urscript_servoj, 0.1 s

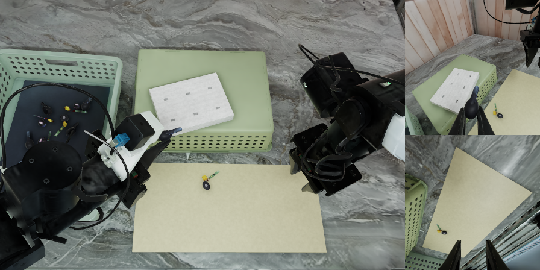R joints 21 81 61 -69 -7 85, 208 -200 121, -4 13 -99, -90 -44 -2, 30. L joints -50 58 28 14 -3 9, 236 39 211, 65 -70 -29, -75 -64 -16, 14. Camera 4 9 712, 43 -6 -90, -3 -100 6
servoj([0.3707, 1.4154, 1.0685, -1.2108, -0.1283, 1.4839]) # right
rq_move(172) # right
servoj([-0.8684, 1.0141, 0.4875, 0.2429, -0.0501, 0.1490]) # left
rq_move(216) # left

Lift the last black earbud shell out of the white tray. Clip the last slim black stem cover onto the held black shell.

servoj([0.3351, 1.3981, 1.0382, -1.2163, 0.0099, 1.4785]) # right
rq_move(174) # right
servoj([-0.6010, 0.9359, 0.4772, -0.1150, 0.3247, 0.3697]) # left
rq_move(255) # left
